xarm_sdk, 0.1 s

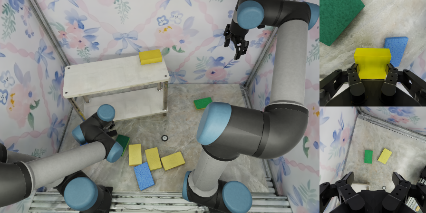R 560 -318 450, 1 0 -100, -95 -32 0, 85. L 342 336 74, 14 38 -92, -50 82 27, 54. Camera -147 -28 1034, 57 3 -82, 3 -100 -2
right.set_servo_cartesian([560.3, -318.0, 450.5, -179.8, -0.3, -71.4])
right.set_gripper_position(845)
left.set_servo_cartesian([341.9, 335.6, 73.9, 163.8, 17.5, -153.8])
left.set_gripper_position(544)

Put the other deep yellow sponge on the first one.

right.set_servo_cartesian([560.6, -317.9, 450.3, -179.8, -0.3, -71.4])
right.set_gripper_position(850)
left.set_servo_cartesian([345.9, 302.8, 101.5, 166.5, 8.8, -161.7])
left.set_gripper_position(443)
